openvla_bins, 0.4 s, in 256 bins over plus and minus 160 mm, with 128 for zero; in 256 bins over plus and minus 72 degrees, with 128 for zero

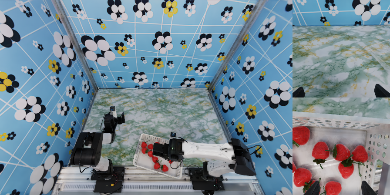R 150 348 741, 11 43 90, 98 12 -18, 57. L -227 124 933, 3 -50 87, 100 -1 -4, 93. Camera 900, 0 -64 -77

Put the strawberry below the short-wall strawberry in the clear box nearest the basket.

123 135 127 126 128 128 154 128 128 128 128 128 128 255
